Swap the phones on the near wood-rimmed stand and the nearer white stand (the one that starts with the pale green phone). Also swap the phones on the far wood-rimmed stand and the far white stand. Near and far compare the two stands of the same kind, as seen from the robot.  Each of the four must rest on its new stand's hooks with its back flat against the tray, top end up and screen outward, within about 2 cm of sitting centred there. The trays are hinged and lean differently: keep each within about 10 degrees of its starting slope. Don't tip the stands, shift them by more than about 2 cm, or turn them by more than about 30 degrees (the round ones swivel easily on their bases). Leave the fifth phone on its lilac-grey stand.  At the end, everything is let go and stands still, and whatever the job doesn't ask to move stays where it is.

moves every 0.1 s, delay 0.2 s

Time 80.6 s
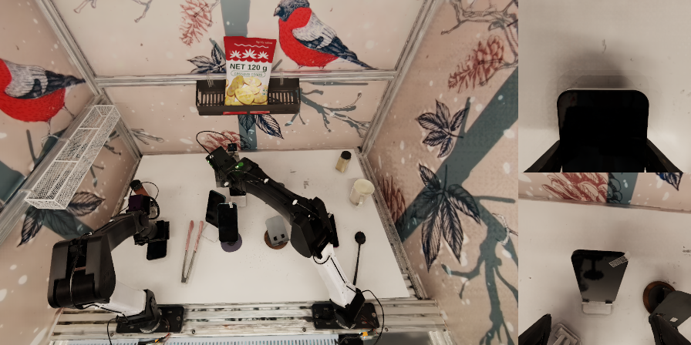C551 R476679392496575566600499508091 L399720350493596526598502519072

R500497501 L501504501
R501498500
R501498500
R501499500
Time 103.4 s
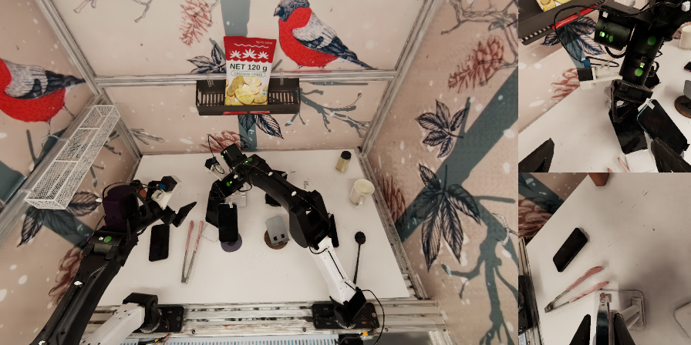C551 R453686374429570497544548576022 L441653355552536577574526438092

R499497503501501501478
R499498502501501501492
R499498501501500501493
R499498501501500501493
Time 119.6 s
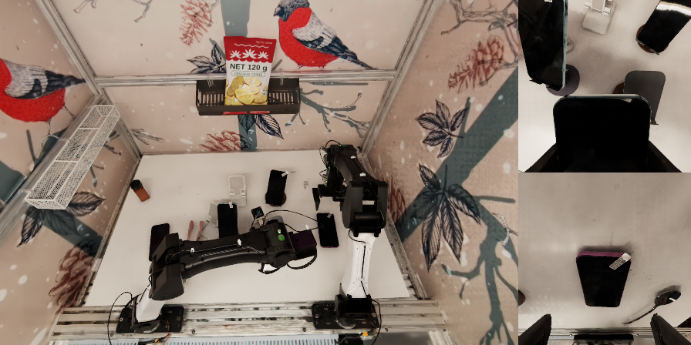C551 R565706369499596471600500497091 L501686330481581556593497536071

L496499500
hold
hold
hold
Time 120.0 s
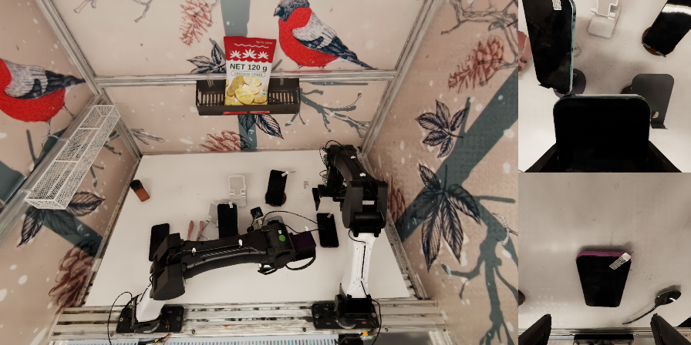C551 R565706369499596471600500497091 L499686331478579557593500536071

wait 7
L505498513503501501490
L509497525506502502490
L514497539508502503490
L518499548509502504490
L514501541508502505490
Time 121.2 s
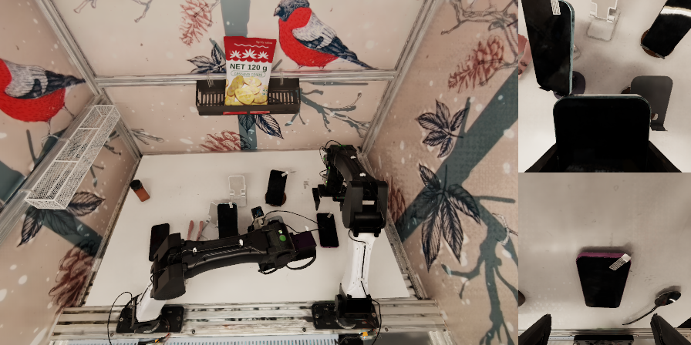C551 R565706369499596471600500497091 L501685334479577559594499535071

L513501540508502505490
L514500540508503506490
L513499535507502504490
L513502538508501504490
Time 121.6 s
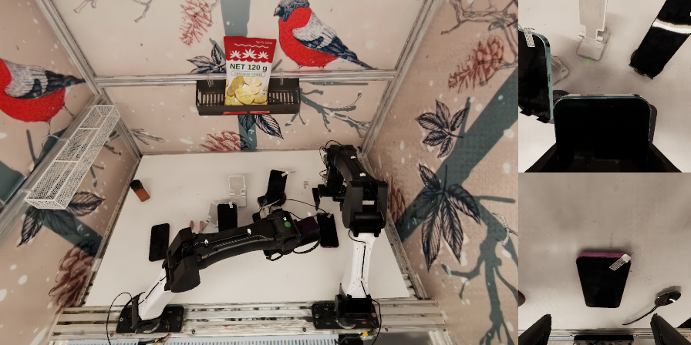C551 R565706369499596471600500497091 L506686347476572565594500534071

L513503542509501503490
L513503535508501502490
R501509501502500499500 L510510528506501502490
R501519501503501498500 L507516520504501502490
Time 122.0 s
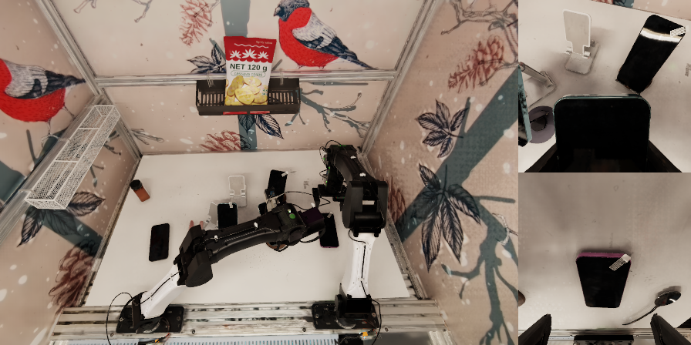C551 R565706369499596471600500497091 L509687356475567570594499534071

R501529497502501497500 L507519514504501501490
R501531498502501497500 L505521512503500501490
R501524500503500497500 L502519510
R501520502504500498500 L502516508
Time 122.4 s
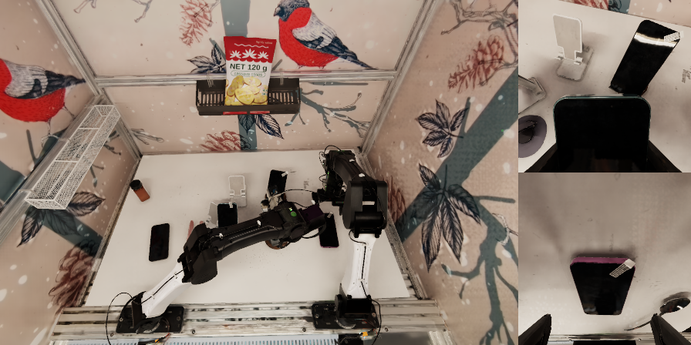C551 R566715366500595469600499496091 L510691358475566571594499534071

R501517503504499498500 L501515506
R500516501503499499500 L500515505501500502490
R500512502503499499500 L500511505
R500510501 L502509504
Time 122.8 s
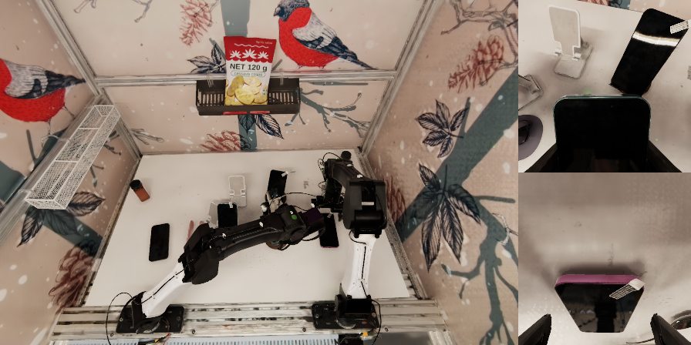C551 R566720365500595470600498495091 L510694358474566571594500534071

R500508500501499499500 L502509503
R500507499 L503508502
R500505499 L502508503501499500490
R500504499 L502509502
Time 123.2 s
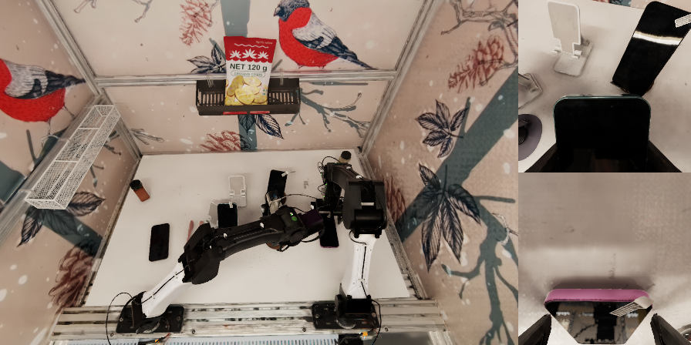C551 R566723364500596471600498495091 L510696358474566571594501534071

R500502501 L503511500500499501490
R500501502 L503511500
R500501502 L502511500
R500501502 L503508501
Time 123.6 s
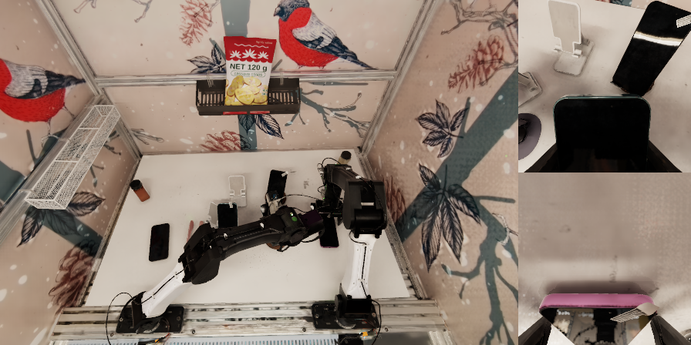C551 R566724363500596471600498495091 L510697358474566571594501534071

R500500502 L502506502
L502506502
L502506502
L502506502
